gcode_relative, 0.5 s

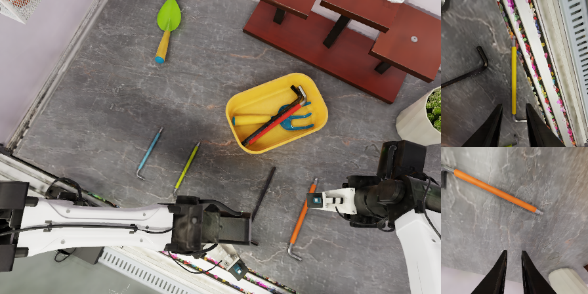R 292 -267 87, 0 -1 -100, 92 40 0, 24. L 95 -15 54, -11 -22 -97, -92 39 2, 39. Camera 161 -3 752, 19 8 -98, 42 -91 1

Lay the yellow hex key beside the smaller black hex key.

T1 G91 G1 X-0.5 Y0.1 Z0.1 A0.0 B0.0 C0.0 S24.6
T2 G91 G1 X-0.4 Y0.9 Z-5.8 A0.0 B0.0 C0.0 S39.6
